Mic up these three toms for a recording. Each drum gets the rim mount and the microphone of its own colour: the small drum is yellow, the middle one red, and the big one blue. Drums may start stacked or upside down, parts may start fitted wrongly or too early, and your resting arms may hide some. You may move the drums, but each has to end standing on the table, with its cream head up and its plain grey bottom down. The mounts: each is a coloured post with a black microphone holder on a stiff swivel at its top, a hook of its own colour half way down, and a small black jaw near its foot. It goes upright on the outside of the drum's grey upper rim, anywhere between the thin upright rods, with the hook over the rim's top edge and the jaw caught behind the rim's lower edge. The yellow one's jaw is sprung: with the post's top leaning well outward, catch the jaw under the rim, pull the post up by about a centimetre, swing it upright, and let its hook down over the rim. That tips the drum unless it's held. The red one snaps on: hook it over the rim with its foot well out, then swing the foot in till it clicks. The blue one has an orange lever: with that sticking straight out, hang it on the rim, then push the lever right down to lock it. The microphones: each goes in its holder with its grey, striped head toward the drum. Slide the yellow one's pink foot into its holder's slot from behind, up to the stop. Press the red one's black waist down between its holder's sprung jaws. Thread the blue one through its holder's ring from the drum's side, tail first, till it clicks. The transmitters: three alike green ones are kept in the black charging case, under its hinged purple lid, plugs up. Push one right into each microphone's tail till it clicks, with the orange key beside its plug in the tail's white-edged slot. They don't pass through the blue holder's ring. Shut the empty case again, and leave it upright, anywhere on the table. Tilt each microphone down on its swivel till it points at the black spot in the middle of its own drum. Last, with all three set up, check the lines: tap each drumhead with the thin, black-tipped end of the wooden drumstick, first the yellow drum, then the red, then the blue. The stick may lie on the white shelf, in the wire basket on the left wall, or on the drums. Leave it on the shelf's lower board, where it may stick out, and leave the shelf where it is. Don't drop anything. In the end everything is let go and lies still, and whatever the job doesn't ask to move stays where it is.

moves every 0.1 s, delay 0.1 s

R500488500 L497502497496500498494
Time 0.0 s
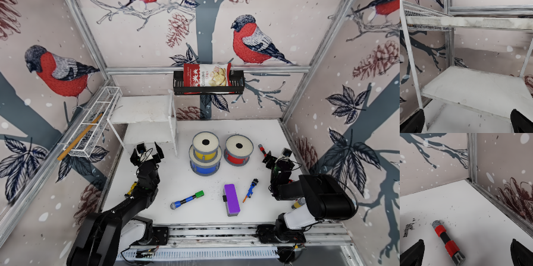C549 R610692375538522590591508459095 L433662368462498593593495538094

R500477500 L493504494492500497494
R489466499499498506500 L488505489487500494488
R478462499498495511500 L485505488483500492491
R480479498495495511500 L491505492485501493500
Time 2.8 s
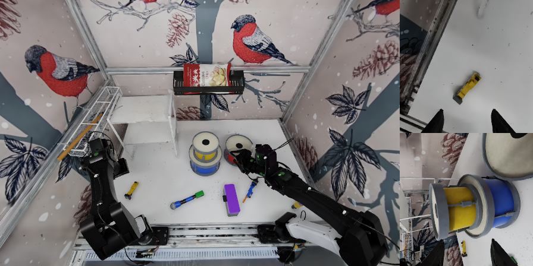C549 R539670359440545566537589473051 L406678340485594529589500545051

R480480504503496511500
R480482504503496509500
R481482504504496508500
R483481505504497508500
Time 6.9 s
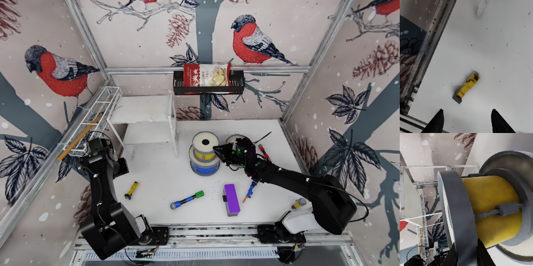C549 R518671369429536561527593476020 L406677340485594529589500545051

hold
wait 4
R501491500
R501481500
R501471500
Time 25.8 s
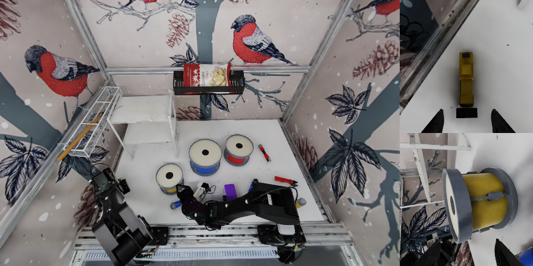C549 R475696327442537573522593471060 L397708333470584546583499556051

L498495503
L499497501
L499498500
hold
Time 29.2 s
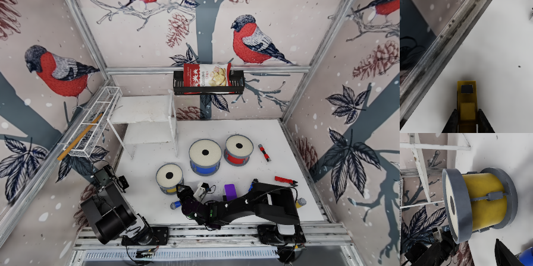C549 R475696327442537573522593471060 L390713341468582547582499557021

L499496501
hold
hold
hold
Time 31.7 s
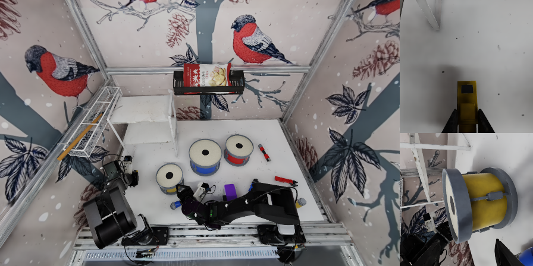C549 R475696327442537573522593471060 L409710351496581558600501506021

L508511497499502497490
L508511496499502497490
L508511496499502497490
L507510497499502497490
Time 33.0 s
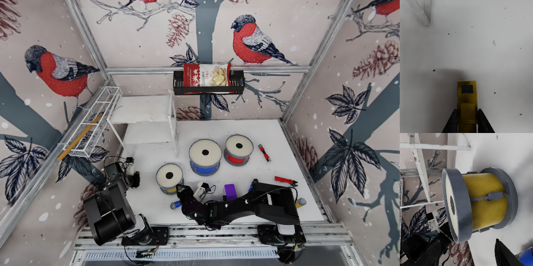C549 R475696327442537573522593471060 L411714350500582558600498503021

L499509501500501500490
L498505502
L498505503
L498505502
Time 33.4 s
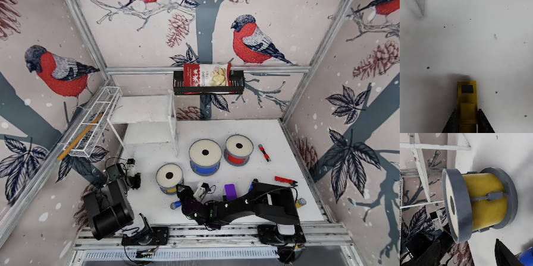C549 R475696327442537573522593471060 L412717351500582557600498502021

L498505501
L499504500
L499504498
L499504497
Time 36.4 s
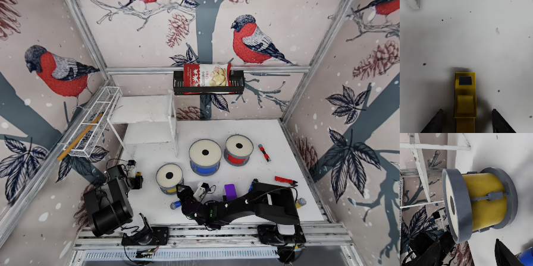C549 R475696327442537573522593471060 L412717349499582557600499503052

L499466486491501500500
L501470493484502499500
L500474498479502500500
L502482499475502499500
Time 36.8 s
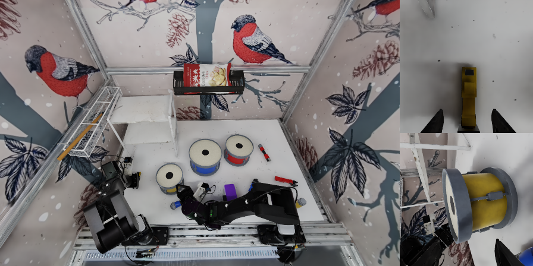C549 R475696327442537573522593471060 L410706348498587550600500504052

L503488497473501498500
L502489494472499498500
L502488494473499499500
L502494494477499499500
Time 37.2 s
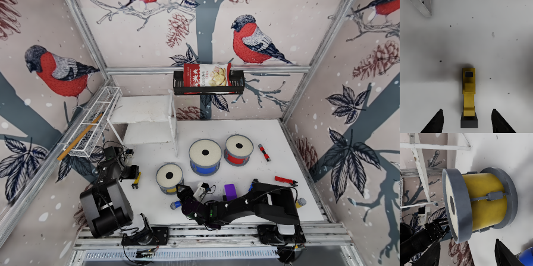C549 R475696327442537573522593471060 L411702350500596527600500502052

L502502493481499499500
L502507492484498499500
L501505494489499499500
L500499499494499500500
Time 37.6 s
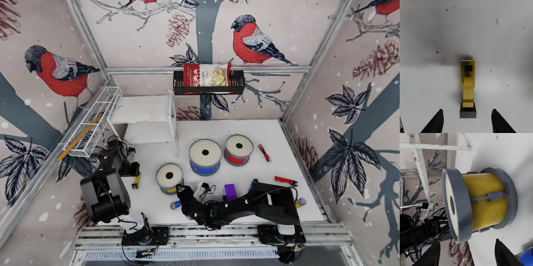C549 R475696327442537573522593471060 L411704349500599511600499503052

L500496500
L500496502
L500496503
L500496503
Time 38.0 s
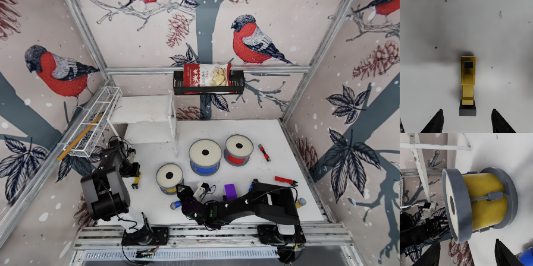C549 R475696327442537573522593471060 L411704348500600509600500504052

L500497503
hold
hold
hold
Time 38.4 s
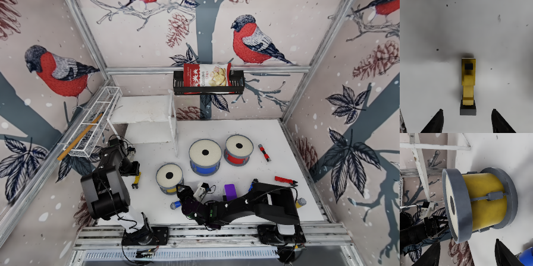C549 R475696327442537573522593471060 L411703349500600509600500504052

hold
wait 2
L500509502501501500500
L500518503
L500528504
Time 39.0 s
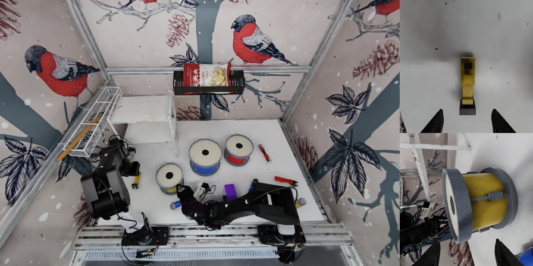C549 R475696327442537573522593471060 L411704350500600509600500504052

L501535503502501500500
L501534502
L501530504503501500500
L500523506504501500500
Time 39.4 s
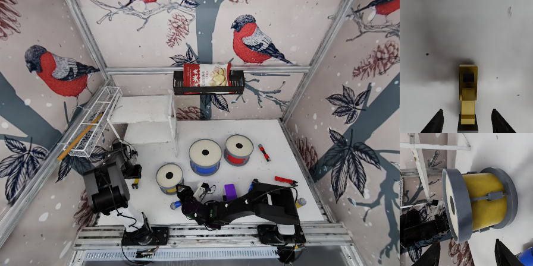C549 R475696327442537573522593471060 L411713350500600508600500503052

L500520505503501500500
L501514503
L502510501
L503507499501501499460
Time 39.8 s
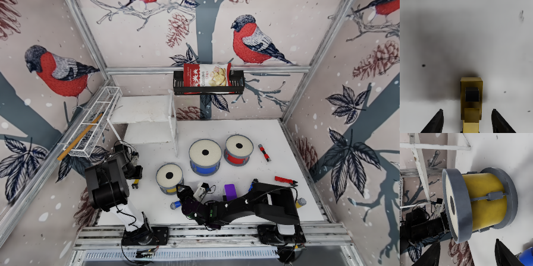C549 R475696327442537573522593471060 L410717352499599510600500503052

L504506497501501499460
L504506496500500499467
L504506496500500499480
L504506496500500499480
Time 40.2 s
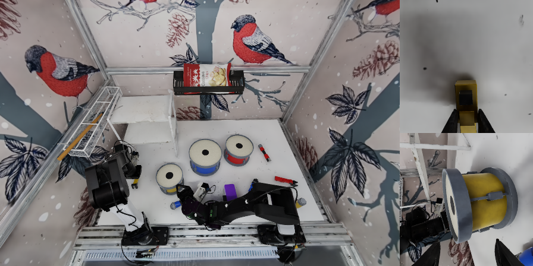C549 R475696327442537573522593471060 L410717352499599511600501503021

L504506495500500498480
L504500496
L504494496
L504488496
L504482496
L503482497
L502483501
L501486503503501500490
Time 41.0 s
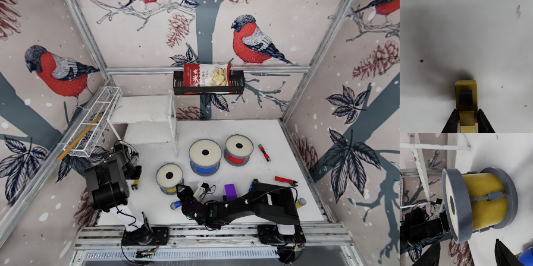C549 R475696327442537573522593471060 L411715350500600508600499503021

L501488503503501500490
L500489504503501500490
L500489504504501500490
L500490505504500500490
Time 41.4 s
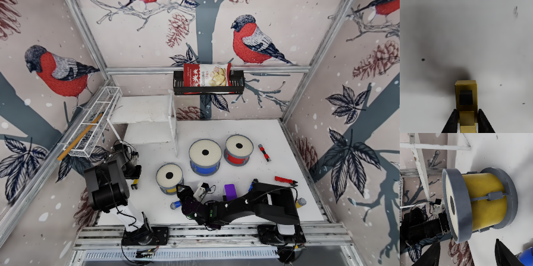C549 R475696327442537573522593471060 L411714350500600509600499503021

L500493503
L500498501
hold
hold
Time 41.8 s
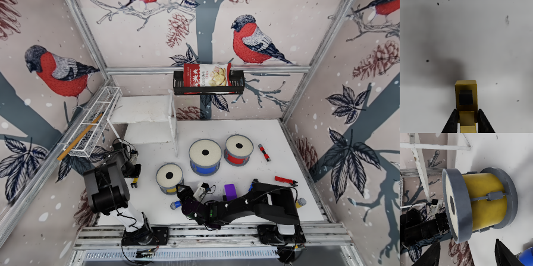C549 R475696327442537573522593471060 L411712351500599511600499503021

hold
R503497501503501498500 L504490499499498499490
R505494501506503495500 L509479499498496498490
R508489502510505491500 L517468499498491495490
R511485502512507488500 L526463499497487492490
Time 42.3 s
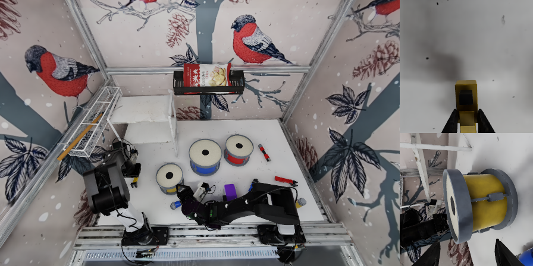C549 R476695327444535575524593474060 L413707352501599511600498505021

R512485503512507487500 L528469495496486491490
R516484505514508485500 L533474492493483489490
R519482506515509484500 L535476490492481487490
R518482505514509486500 L531479491493482489490
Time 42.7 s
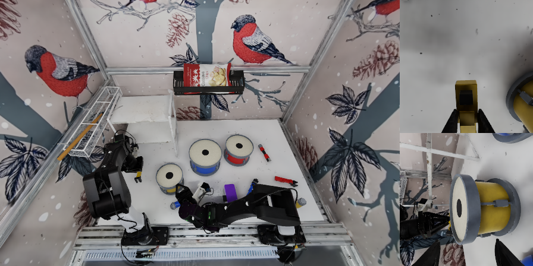C549 R478692327451532581534593483060 L422697353508599510598490517021

R518479505514509485500 L533477492493480488490
R519476505516510484500 L536476492493479488490
R517478505513509486500 L530481493493482489490
R518477505515509485500 L533482493493480488490
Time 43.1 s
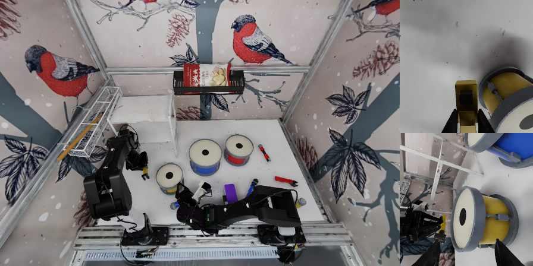C549 R480688328461527588544589492060 L432690353517598509593481532021

R520476505516510484500 L536482492492478487490
R518479504513509486500 L529485494493482490490
R517476503514509486500 L533484495494481488490
R518473503516510485500 L536484495493478487490
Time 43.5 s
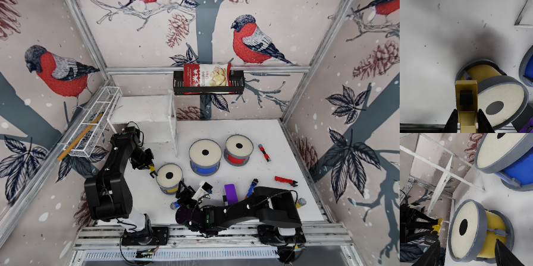C549 R484684329469521593556583500060 L441685352525596508584474547021

R520471504519511483500 L542485495492476485490
R521471505520512482500 L547485496492475484490
R520478511517511483500 L546488497492473484490
R518487517514510483500 L545491498491472484490
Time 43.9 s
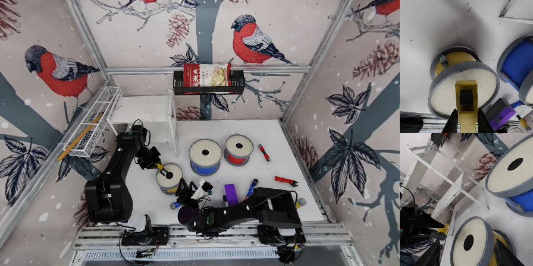C549 R487675331479506598566574510060 L454680351536593509569467565021

R514493514509508488500 L545497498491472483490
R512496511505506492500 L543503498490473484490
R510499506502504495500 L531506500492479487490
R507502503501502496500 L527506503494481489490
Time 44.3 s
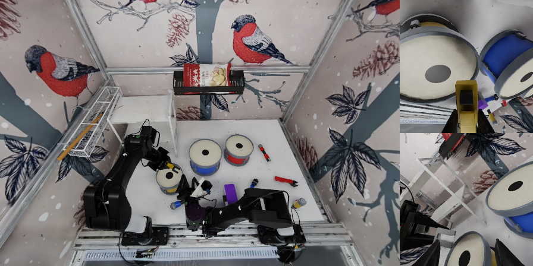C549 R489672334485500599572569511060 L467679350545588512548464580021

R506505502500501496500 L523507504495483490490
R505506502500501496500 L523507502495484491490
R504506501500500496500 L521506502496487491490
R503504501500500497500 L516505503497489493490
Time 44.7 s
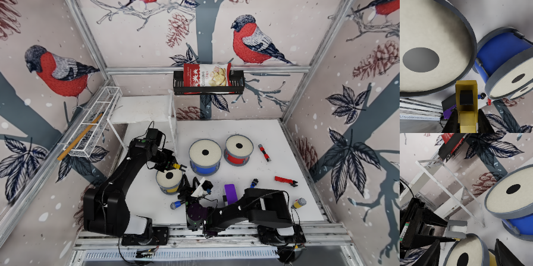C549 R490673334486500599574567510060 L473680350549585516534464587021

R502503501 L513506503497491494490
L512507502497492494490
L512507501497493494490
L512507501498494495490
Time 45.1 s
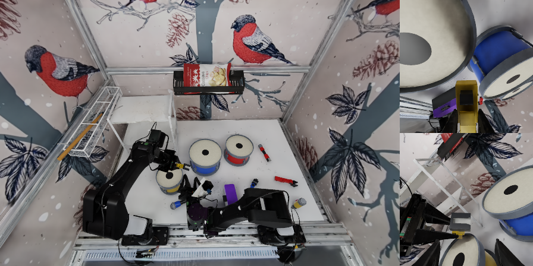C549 R490674334486501599575566510060 L476681350551584518526465590021

L512507501498494495490
L510506501499495496490
L506505501499496496490
L504504501499498497490
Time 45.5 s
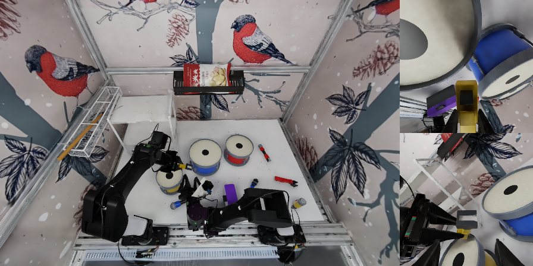C549 R491674334486501599575566510060 L478681351553583520522464591021

L503504501
L503505500
L503505500
L502505500
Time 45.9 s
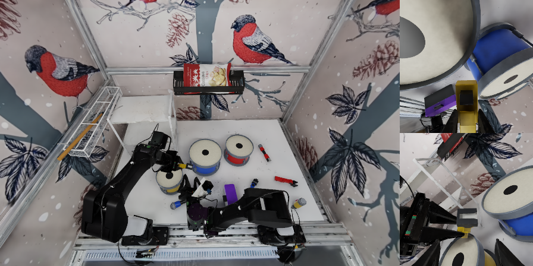C549 R491674334486501599575565510060 L479681351554582520520464591021

L502503500
L501502500
L500502500
L500502499
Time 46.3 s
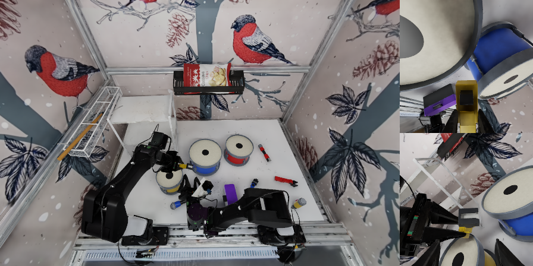C549 R490674334486501599575566510060 L479682351555581520520464591021

L500502499
L500502500
hold
hold
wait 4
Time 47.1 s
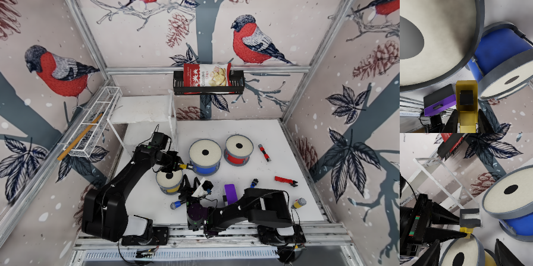C549 R490674334485501599575566510060 L479682351554581520520465591021

hold
R499500510
R499501519500499500500
R499502526499498500500
R497502525
R495501519499497500500
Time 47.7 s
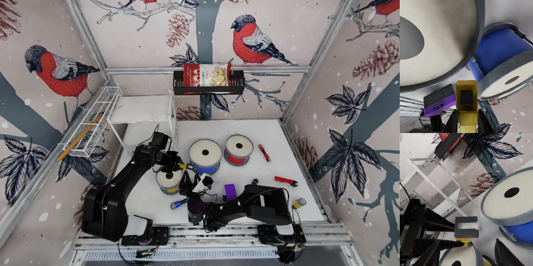C549 R491675341486502599576565510060 L479682351554582520520465591021

R494499514499496500500
R494497512500497501500
R494495510500497502500
R495494509500498502500
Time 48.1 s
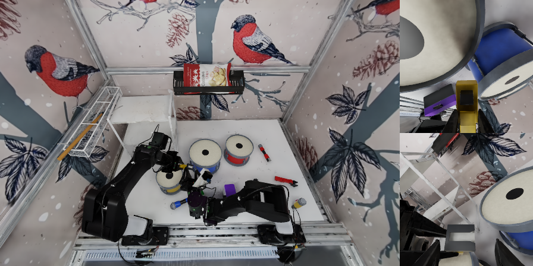C549 R491677345483503599576563511060 L479682351555582520520465591021

R495494509
R495493509
R494492509501500503500
R494492507501500504500
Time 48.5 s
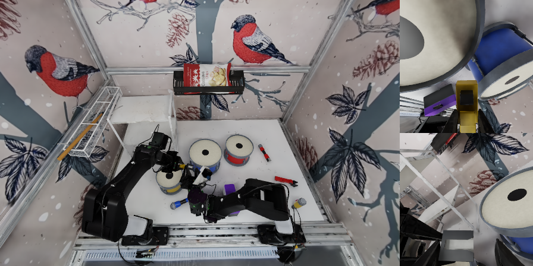C549 R490677348482504598577563512060 L479682351555582520520465591021

R495492504501500504500
R495494502501500503460
R495494502501500503460
R496494502501501503460
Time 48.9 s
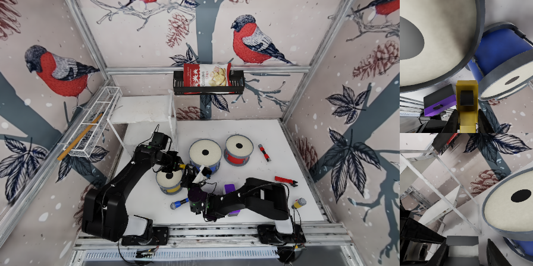C549 R489676348480503598576564514032 L479682351554582519520465592021

R499496503500502502469
R499497503500502502469
R499497502500502502469
R499497502
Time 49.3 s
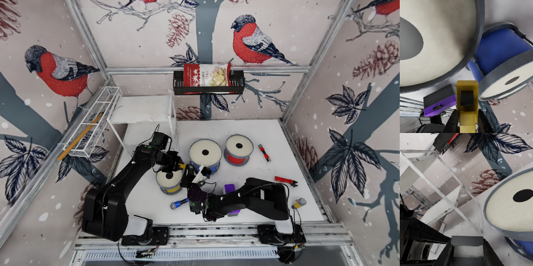C549 R489676349481503598576564513032 L479682351554582520520465591021

R499497502
R499497501 L499499498
R499497501 L499500498
R500497501 L500500498
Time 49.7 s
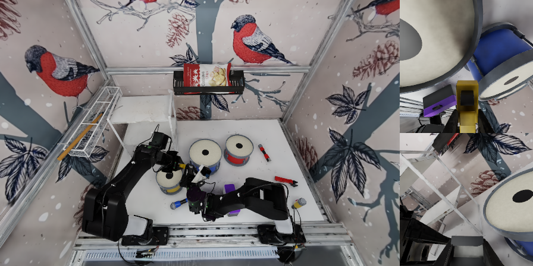C549 R489676349482503598576564512032 L479682351554581521519464591021

R500497501 L500500498
R500497501 L500500498
R500497501 L500500498
R500498501 L500500498
R500498501 L500500498
R500498501 L500500498
R500498501
R500498501
R500498501
R501498501
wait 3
L500500499500500500524
L500500499500500500524
L500500499500500500520
R498503495500499496490
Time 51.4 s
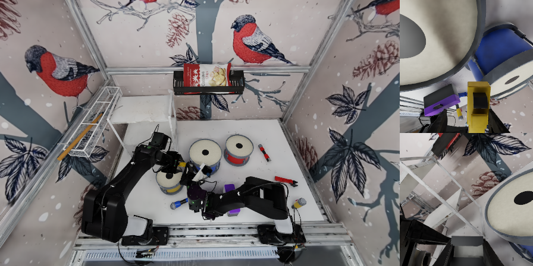C549 R489674350483502599573568511032 L479682351554581520519464591044

R498504495500499495490 L500502500
R498504495500499495490
R499504496500499495490
R499504497500499496490
R500504497500499496490 L493492498
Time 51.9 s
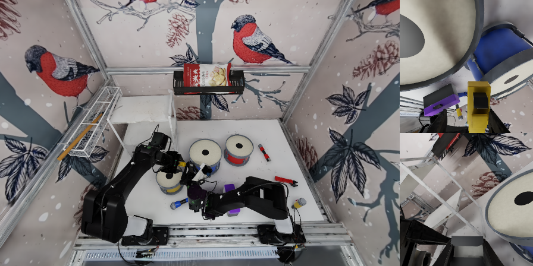C549 R489674350483502599573567511032 L479682351554581520520464591044

R500504497500499497490 L487482496
R509501494498497496490 L482475494503506500500
R520498492495496495490 L480469494507512500500
R532498491490493492490 L485478496511519500500
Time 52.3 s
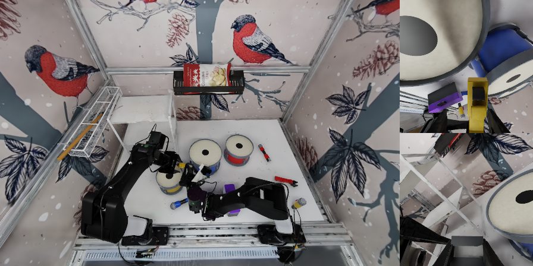C549 R491675349481504598576564512032 L475678348555582517523466591044

R536496490486490492490 L492488498514524500500
R529513494482489491490 L497496500515526500500
R522536498478489489490 L498499503515527500500
R510558504477491486490 L497502506515527499500
